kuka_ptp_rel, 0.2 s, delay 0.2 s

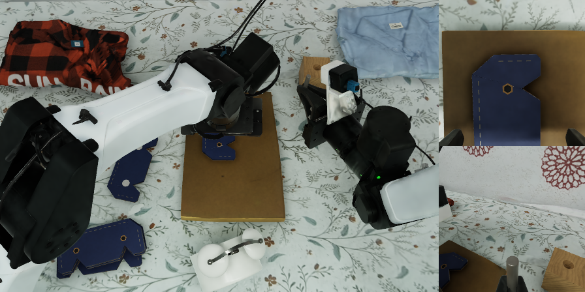R joints 14 109 31 69 -14 -1, 426 -157 113, 88 46 -13, 47 -88 0, 7. L joints -43 132 108 -49 -13 -40, 404 -14 47, 37 -3 -93, -3 -100 2, 89. Camera 3 -1 696, 48 -1 -88, 0 -100 1

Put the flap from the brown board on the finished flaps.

R: GRIP(0.0)
L: PTP_REL {A1 -0.09, A2 -0.13, A3 -0.51, A4 0.52, A5 -0.24, A6 -0.07}
L: GRIP(90.3)
